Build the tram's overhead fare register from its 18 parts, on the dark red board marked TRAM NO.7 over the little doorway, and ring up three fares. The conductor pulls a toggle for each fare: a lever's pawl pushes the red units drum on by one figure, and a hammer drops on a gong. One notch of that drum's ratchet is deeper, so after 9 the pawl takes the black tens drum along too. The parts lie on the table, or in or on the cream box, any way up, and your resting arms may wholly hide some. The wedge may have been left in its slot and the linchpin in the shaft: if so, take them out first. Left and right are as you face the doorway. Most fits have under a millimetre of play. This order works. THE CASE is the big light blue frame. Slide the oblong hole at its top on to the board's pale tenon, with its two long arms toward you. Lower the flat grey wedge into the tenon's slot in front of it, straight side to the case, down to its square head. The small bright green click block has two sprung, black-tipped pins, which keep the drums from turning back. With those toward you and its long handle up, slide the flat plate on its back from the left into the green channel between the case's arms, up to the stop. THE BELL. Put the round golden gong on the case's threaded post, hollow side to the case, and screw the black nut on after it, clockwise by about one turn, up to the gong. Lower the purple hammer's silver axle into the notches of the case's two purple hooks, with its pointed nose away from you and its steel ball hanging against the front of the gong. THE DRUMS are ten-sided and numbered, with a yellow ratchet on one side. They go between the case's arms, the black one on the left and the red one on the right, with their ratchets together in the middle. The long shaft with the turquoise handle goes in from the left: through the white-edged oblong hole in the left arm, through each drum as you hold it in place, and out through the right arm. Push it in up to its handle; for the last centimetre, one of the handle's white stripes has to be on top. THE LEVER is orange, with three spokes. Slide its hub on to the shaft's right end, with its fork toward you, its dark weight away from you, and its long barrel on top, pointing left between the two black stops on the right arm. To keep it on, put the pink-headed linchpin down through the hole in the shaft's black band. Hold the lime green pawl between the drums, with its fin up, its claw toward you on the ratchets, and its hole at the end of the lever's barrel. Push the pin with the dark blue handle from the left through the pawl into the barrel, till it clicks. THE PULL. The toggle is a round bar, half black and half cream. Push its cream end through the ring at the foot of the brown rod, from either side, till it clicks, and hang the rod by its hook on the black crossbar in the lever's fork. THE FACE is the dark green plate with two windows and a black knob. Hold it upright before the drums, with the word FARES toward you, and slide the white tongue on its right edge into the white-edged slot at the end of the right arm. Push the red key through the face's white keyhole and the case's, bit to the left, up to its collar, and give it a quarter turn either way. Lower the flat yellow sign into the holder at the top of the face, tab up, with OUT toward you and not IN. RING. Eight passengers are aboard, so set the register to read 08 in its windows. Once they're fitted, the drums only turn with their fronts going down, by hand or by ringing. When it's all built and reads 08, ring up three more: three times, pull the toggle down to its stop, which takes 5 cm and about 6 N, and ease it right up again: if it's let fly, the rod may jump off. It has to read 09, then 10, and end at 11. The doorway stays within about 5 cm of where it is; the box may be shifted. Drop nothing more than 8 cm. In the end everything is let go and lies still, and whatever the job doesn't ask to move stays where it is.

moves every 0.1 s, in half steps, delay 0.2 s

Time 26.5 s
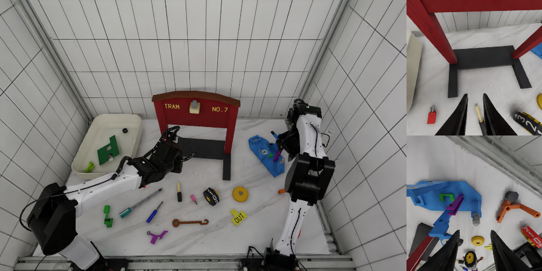C550 R587689381500600500548500412051 L471682376517566573598496481025

L523348521550500477500
L522358519546500476500
L528336518555500476500
L522344517549500474500
L517354513543500473500
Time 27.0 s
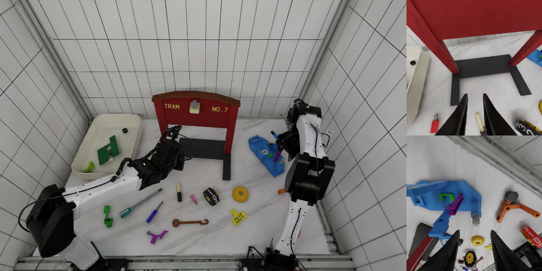C550 R587689381500600500548500412051 L473675378516556581598501480025

L515354513543500473500
L523330515552500471500
L524334511548500470500
L520344510542500468500
L512356510536500468500
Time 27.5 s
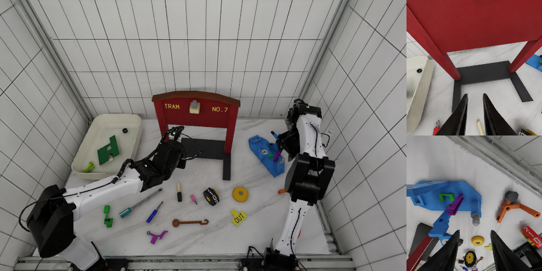C550 R587689381500600500548500412051 L475670379515548586598506480025

L518336511544498469500
L518340509544500469500
L519346507540500468500
L519344507542500468500
L515352506540500470500
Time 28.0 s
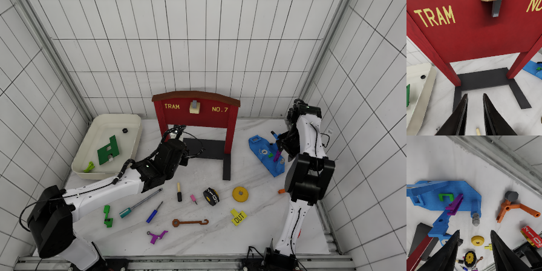C550 R587689381500600500548500412051 L477664380514541590598507481025

L528332510546498469500
L525344509542498468500
L532332513548496468500
L520354510542498470500
L524348511543496471500
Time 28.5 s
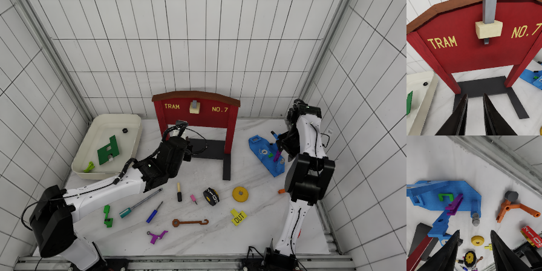C550 R587689381499600500548500412051 L480656381513531594598508483025

L527348514543494471500
L522354510540496470500
L520358512540496470500
L514364510537496471500
L518362511540496470500
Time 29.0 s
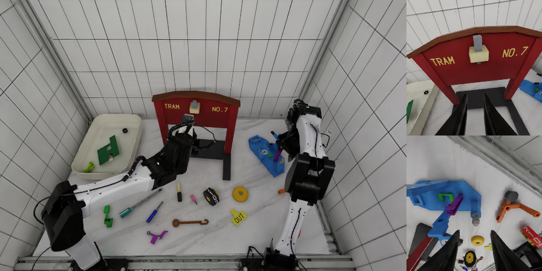C550 R587689381499600500548500412051 L485649384511521597599509487025

L513370504535498470500
L507378504531498471500
L500380506529500471500
L500382508529500471500
L499388510527502470500
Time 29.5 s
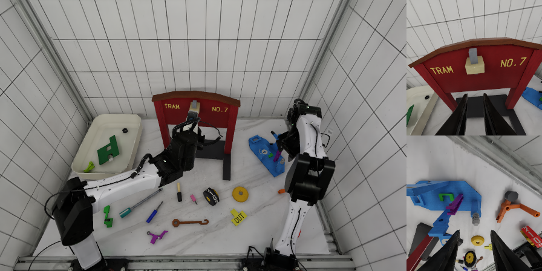C550 R587689381500600500548500412051 L489644388507513599599510492025

L499392510526502472500
L497392512526502472500
L493390509526502472500
L491390504527502470500
L490390499525502470500
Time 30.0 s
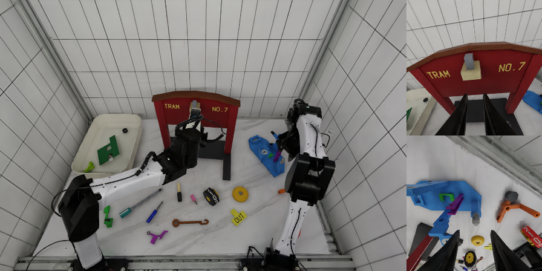C550 R587689381500600500548501412051 L491644390506511599599511492025

L490390497525504470500
L490392497525504472500
L490394497525504472500
L491400495522504473500
L492418492519504478500
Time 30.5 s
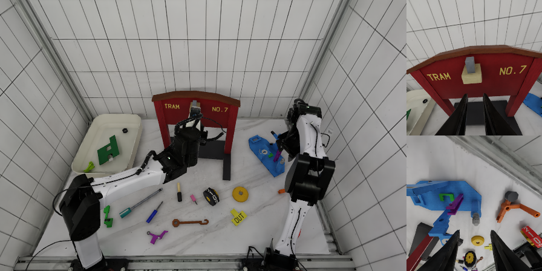C550 R587689381500600500548501412051 L490641392506509599599509493025

L494436490513504483500
L494454490510502488500
L497476495506502493500
hold
L504512501
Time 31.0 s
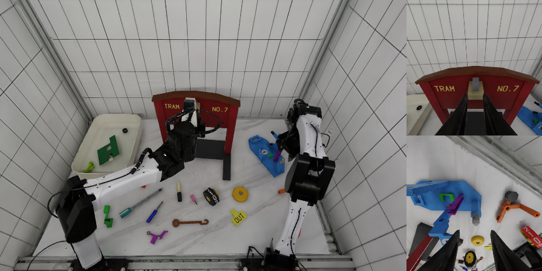C550 R587689381500600500548501412051 L489630391507499600600499493025

L504516501
L502516501
L502516501
L502516501
L501516502
L502516501
L502514501
L501510502
L501508502
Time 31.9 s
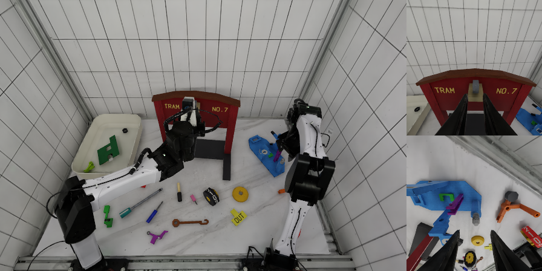C550 R587689381500600500548501412051 L489629391508498600600497492025

L502506501
L502504501
L502504501
L502504501
hold
hold
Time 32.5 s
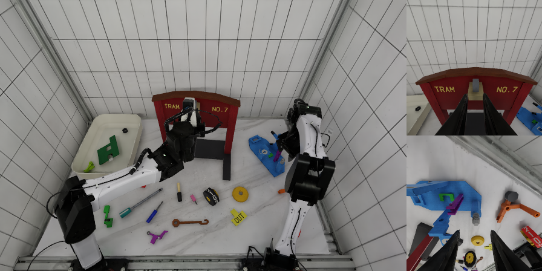C550 R587689381500600500548501412051 L489630391508499600600498492025

L502502509500500500508
L503502518499500502508
L504500524501500502505
L507498529
L507492529
L507484529507500498500
L505482528505500497500
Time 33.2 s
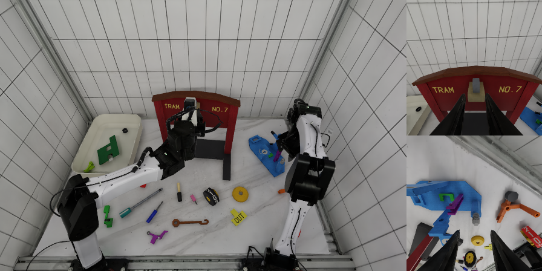C550 R587689381500600500548501412050 L489632394507500600600501493033

L505484528505500497500
L504482522505500495500
L505482520504502495500
L505484520
L504484522
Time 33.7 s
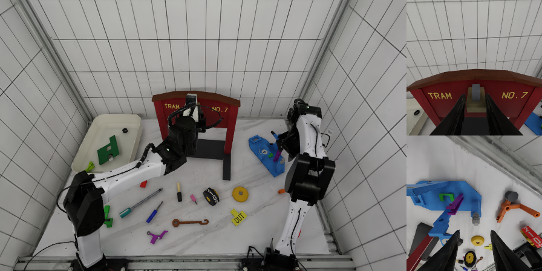C550 R587689381500600500548501412050 L490632398507499600600501493033

L504488524
L504490524
L505492518
L505492512
L504490507
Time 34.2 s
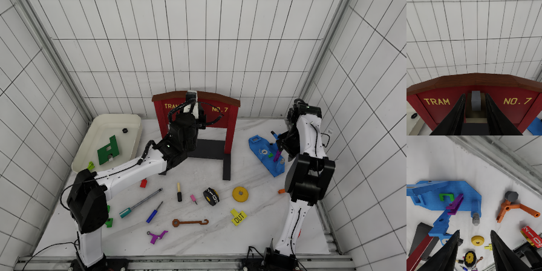C550 R587689381500600500548501412050 L490631401507498600600501493033

L503488505
L503488505
L501490504
L501496504
hold
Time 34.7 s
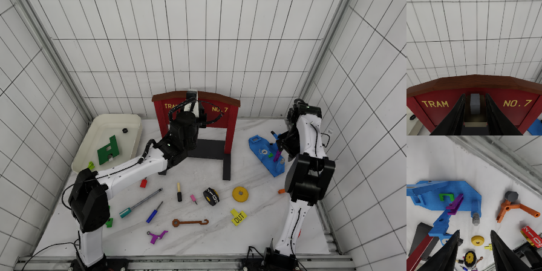C550 R587689381500600500548501412050 L491630402508498600600500492033

hold
hold
hold
hold
hold
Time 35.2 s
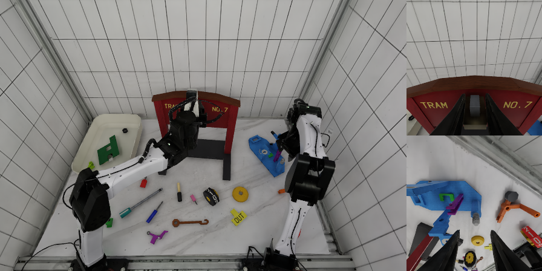C550 R587689381500600500548501412050 L491630403508498600600500492033

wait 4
L498496499502500501467
L498496499502500501467
L500498500502500501487
L501498498502500501487
L501498498502500501487
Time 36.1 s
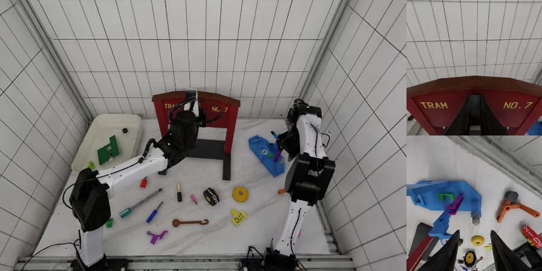C550 R587689381500600500548501412050 L490630403508498600600499492013

hold
hold
hold
hold
L501504498
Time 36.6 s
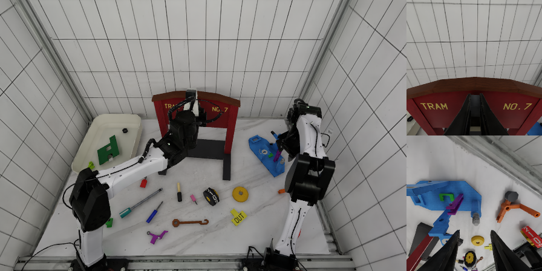C550 R587689381500600500548501412050 L490629403508497600600499492013

L501504498
L501504498
L501506498
L501504498
L501504498
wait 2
L498498499
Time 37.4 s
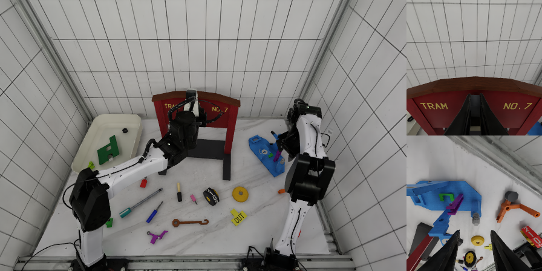C550 R587689381500600500548501412050 L490629403508497600600499492013

L498496499
L498492499
L498490499
L498482499
L498472499
L498464499
L499454498
L499452498
L498456499
L498460499
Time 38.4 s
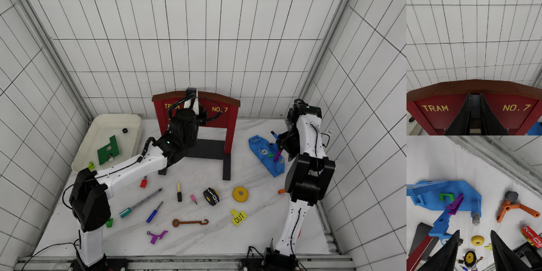C550 R587689381500600500548501412050 L491627403508497600600500492013

L498462499
L500464500
L499466502
L499478502
L501492504
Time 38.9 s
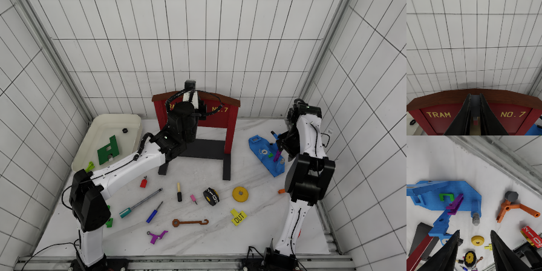C550 R587689381500600500548501412050 L490619402509496600600499491013

L503502505
L503502505
L503498505
L503498505
L503498503
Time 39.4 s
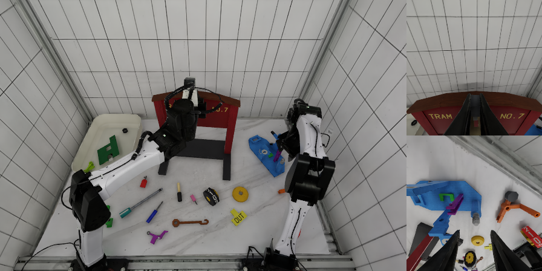C550 R587689381500600500548501412050 L490618402509497600600499491013

hold
hold
hold
hold
hold
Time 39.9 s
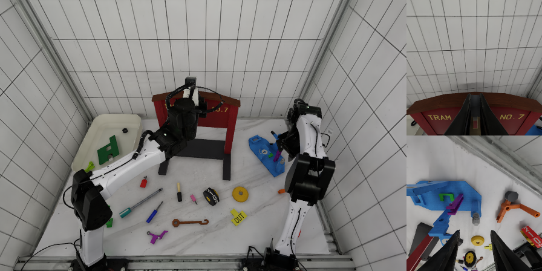C550 R587689381500600500548501412050 L491618403509497600600500491013

hold
R498512499498500499491
R494522500498498499492
R494532498499498498495
R498536501
R498530506
R501522511507500496500
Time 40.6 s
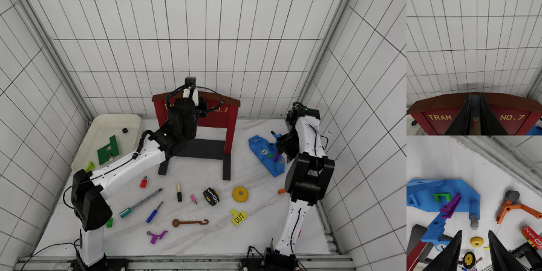C550 R586693380499600497548498412042 L490618403508497600600500492013

R503518511507500496500
R503516511507500496500
R503518511507500496500
R504518509507500496500
R502510509507500496500
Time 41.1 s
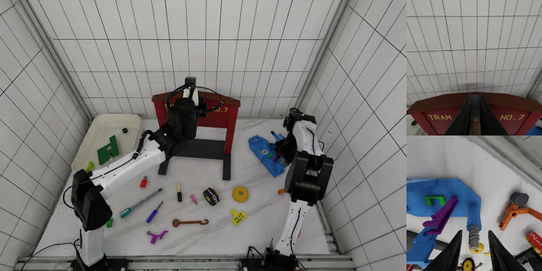C550 R586700380499600497548498412042 L490618403508497600600500492013

R502506509507500496500
R504504509507500496500
R502506507505500495500
R502504507505500497500
R502504507
